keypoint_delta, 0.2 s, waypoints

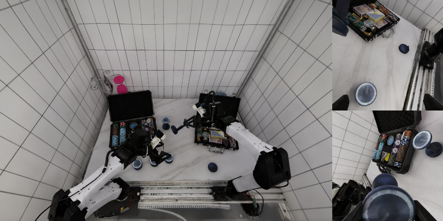R 130 655 447, -88 44 19, 48 77 42, 61. L -3 696 302, 84 50 21, 42 -35 -84, 92. Camera 892, 0 77 64, 100 0 0

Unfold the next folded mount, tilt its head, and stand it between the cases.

R499509524535569516505499482 L511499500490533509466522510
